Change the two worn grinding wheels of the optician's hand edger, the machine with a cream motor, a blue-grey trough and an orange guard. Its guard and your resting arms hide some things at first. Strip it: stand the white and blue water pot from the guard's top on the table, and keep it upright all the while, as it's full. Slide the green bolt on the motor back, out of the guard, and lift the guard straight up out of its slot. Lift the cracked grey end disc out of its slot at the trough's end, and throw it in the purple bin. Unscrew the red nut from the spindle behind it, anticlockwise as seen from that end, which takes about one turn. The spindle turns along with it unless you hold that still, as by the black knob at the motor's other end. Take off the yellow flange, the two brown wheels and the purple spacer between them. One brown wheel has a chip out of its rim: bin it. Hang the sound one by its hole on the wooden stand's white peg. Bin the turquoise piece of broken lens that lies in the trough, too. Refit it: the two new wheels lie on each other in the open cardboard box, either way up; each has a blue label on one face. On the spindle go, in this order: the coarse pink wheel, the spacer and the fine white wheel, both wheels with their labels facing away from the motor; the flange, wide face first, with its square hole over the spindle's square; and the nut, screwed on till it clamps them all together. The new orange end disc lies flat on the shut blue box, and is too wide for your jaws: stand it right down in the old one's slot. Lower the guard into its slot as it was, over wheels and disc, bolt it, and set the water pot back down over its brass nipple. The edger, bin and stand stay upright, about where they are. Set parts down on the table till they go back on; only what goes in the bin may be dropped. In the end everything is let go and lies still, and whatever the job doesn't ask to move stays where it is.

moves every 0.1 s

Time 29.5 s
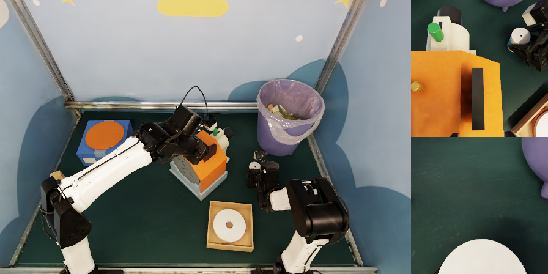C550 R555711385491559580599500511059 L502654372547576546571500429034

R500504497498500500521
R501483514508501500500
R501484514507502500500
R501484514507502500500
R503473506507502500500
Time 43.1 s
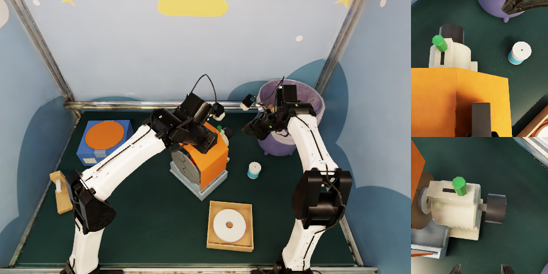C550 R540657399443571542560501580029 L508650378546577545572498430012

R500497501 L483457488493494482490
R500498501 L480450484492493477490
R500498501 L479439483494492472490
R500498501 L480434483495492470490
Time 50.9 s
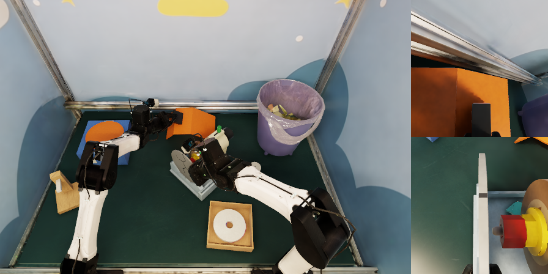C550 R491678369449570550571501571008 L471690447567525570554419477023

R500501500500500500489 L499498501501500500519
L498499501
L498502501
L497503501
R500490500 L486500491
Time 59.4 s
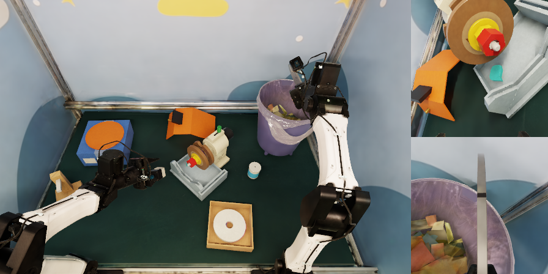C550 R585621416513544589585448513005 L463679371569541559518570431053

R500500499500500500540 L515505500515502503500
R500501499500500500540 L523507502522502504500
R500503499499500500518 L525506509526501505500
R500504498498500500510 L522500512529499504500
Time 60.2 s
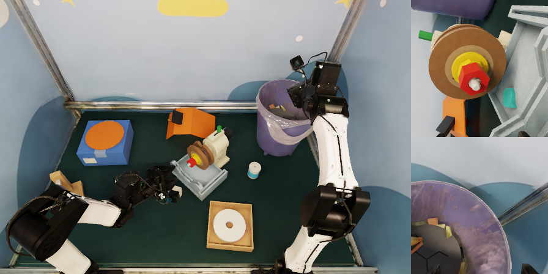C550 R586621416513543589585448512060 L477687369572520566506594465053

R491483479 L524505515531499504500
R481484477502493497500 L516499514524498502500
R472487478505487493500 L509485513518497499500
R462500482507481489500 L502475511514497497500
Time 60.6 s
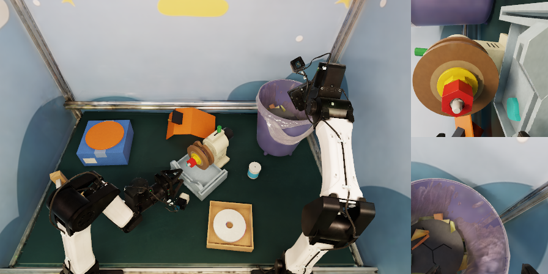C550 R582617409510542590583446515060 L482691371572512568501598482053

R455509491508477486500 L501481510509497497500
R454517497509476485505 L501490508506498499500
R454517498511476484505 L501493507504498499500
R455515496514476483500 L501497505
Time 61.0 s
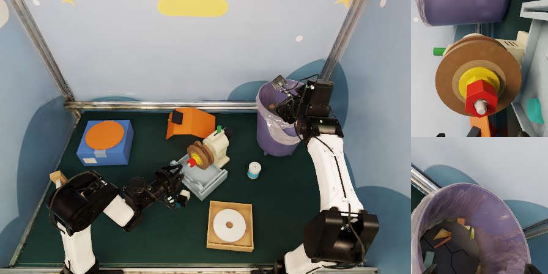C550 R570626405495538592571437530064 L482687372572505570504599489053

R456512493516476483500 L500502503
R458511492518477482500 L500506501
R460512493518478482500 L501505500
R462516494518478481505 L501503500
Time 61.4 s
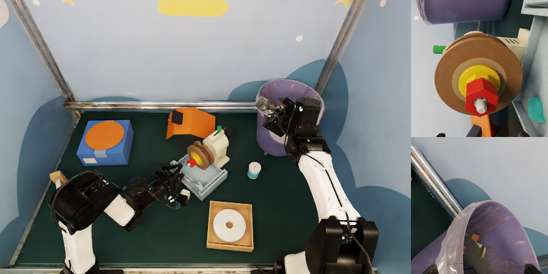C550 R559635402480531593554424537066 L482687373571505570504599489053

R465519496518478481505
R470521498518479481500
R473522499518479481500 L500502500
R475524502518478482500 L500502500
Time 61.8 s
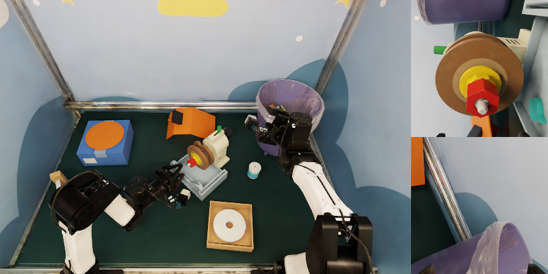C550 R552644401467523591534412534069 L482687373571505570504599489053

R476530505517477482500 L500502500
R478540509515476483505
R480544510513476484505
R486531506511482488500
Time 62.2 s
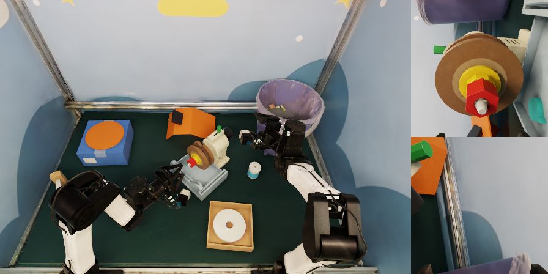C550 R547656404450519585514406530074 L482687373571505570504599489053

R485530505511482489500
R484532505511481490500
R486533505508483492500
R486541506507482492500
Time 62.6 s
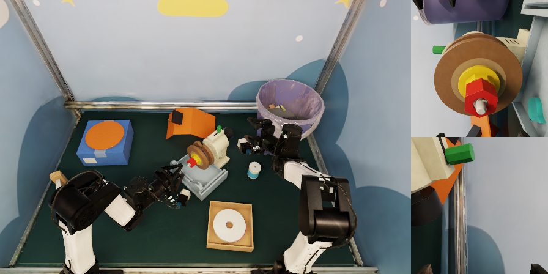C550 R543665406439518577502403524074 L482687373571505570504599489053

R485538506509481492500
R485533507509482493500
R482535508509482494505
R479534508509482494505
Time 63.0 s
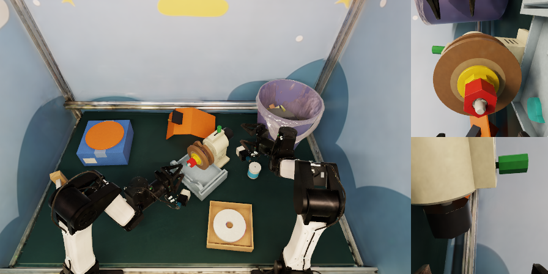C550 R540676409428517567494402518077 L482687373571506570504599489053

R480530507508485495500
R477528508505489497500
R474524509504493498500
R473520510503495499500
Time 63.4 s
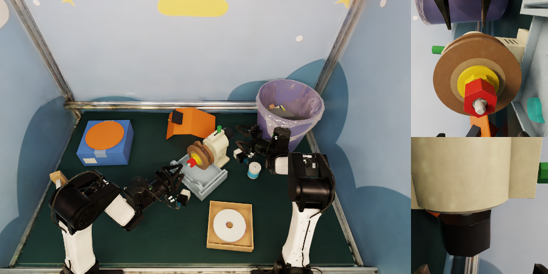C550 R535682413423515562490401512078 L482687373571506570504599489053

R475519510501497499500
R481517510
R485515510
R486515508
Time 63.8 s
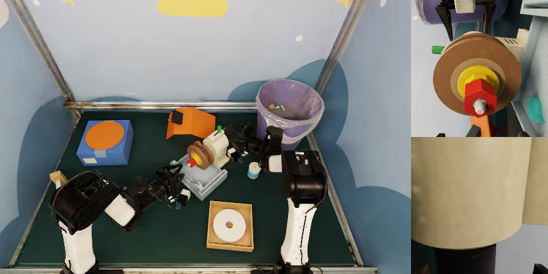C550 R530683416421514560489401509078 L482687373571506570504599489053

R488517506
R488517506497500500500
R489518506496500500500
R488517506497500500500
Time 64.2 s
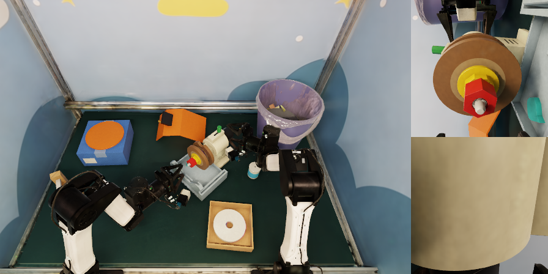C550 R528684418421513560489401508078 L482687373571506570504599489053

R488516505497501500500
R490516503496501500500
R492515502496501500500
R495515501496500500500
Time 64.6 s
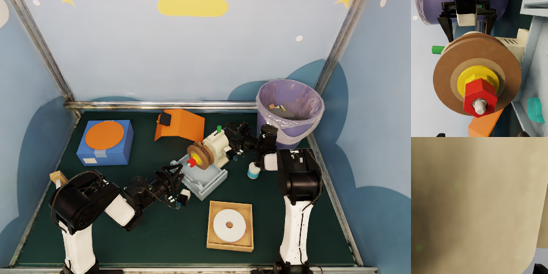C550 R526684419421513560489401508078 L482687373571506570504599489053

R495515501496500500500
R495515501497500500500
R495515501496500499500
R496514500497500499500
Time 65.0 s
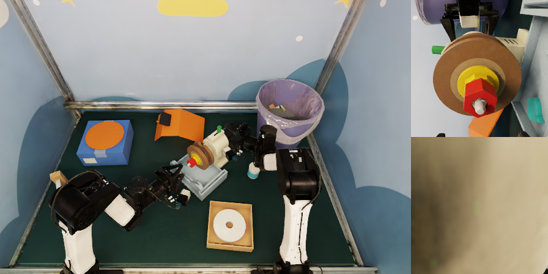C550 R526686419421514560489401510078 L482687373571506570504599489053

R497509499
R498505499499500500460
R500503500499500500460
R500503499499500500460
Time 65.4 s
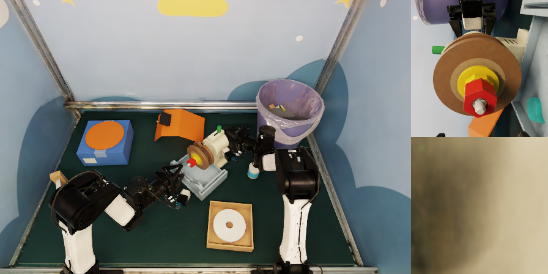C550 R525688419422515560489401511053 L482688373571506570504599489053

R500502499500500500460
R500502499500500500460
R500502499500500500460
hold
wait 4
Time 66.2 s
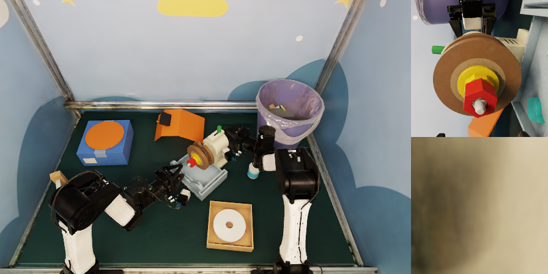C550 R525688419422515560489401511053 L482688373571506570504599488053

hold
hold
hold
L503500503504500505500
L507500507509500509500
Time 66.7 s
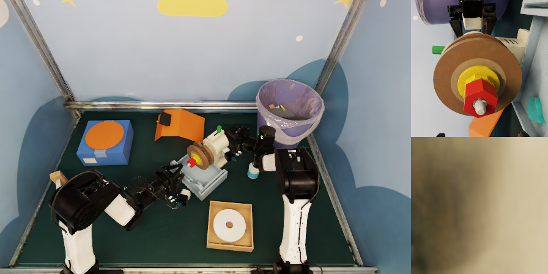C550 R525688419422515560490401510053 L483687373571505570503599490053

L512500514510500511500
L516502516509501511500
L512504511506500509500
L511505509504500507500
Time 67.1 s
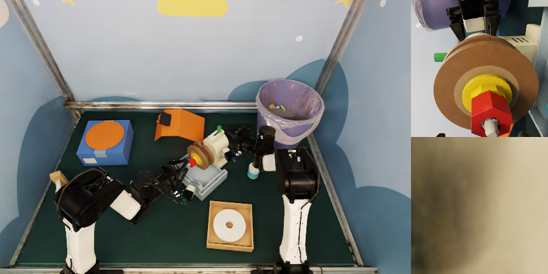C550 R525688419422515560490401510053 L487686378571504570496600498053

L510507508502500506500
L510506509501500504500
L509504508501500503500
L508504506501500503500
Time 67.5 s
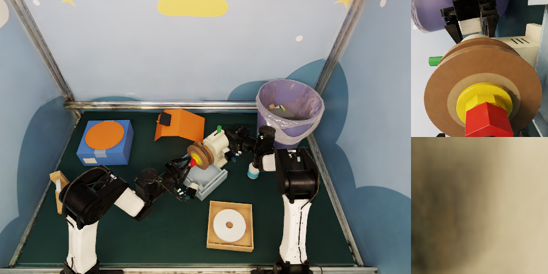C550 R525688419422515560490401510053 L489687381571505570495600499053

L507504505500500503500
L505504503
L503504501
L502504500
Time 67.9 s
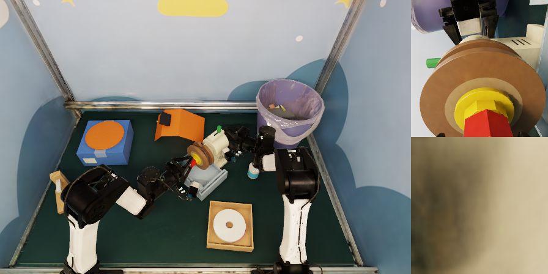C550 R525688419422515560490401510053 L491687382571505570494600498053

L502504499
L502503499
L502502499
L502502500
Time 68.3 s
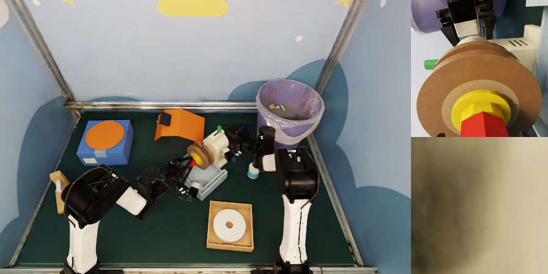C550 R525688419422515560490401510053 L491688382571506570493600498053

hold
L500500501501500501460
L500500500501500500460
L500500500500500500465
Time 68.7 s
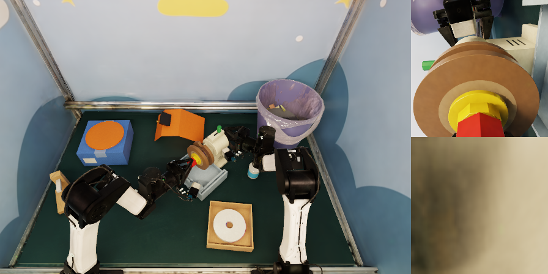C550 R525688419422515560490401510053 L491688382571507570492600499032

L500499500501500500469
L500499500501500500469
L500499500500500500469
L499499499
L498499499
L498499499486499485490
L498499499472498470490
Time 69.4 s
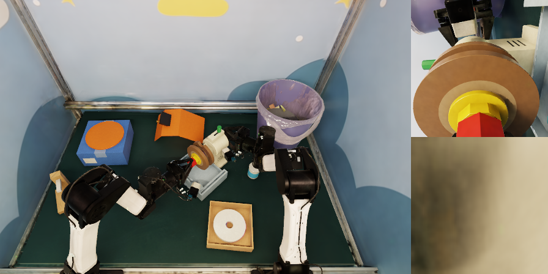C550 R525688419422515560490401510053 L491688382571507570496600494032

L498499499459497457490
L498499499452496450490
L498499499447496445490
L498499499446496444490
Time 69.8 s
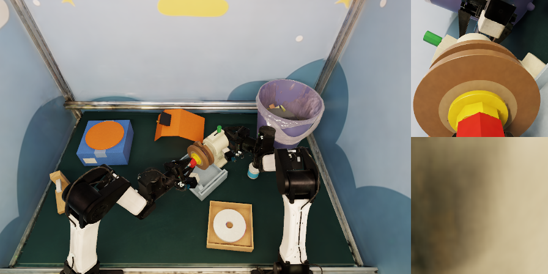C550 R525688419422515560490401510053 L491688382571506570537582456032

L498499499446496444490
L498499499445496443490
L499499499445496443490
L499499500445496444490
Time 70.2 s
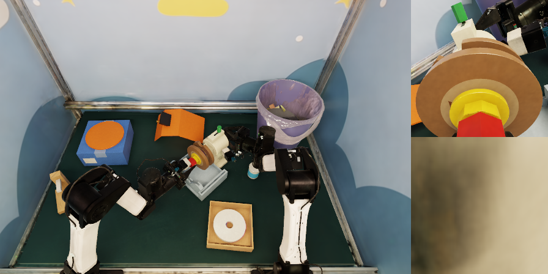C550 R525688419422515560490401510053 L491688382570506571568525431032

L498499499459497458490
L497499498474498473490
L497499499471498470490
L497499499463498462490
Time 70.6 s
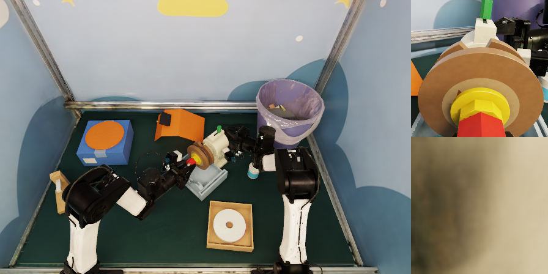C550 R525688419422515560490401510053 L491688382570506571571487431032

L497499499454497453490
L497499499449496447490
L498499499447496446490
L498499499447496445490
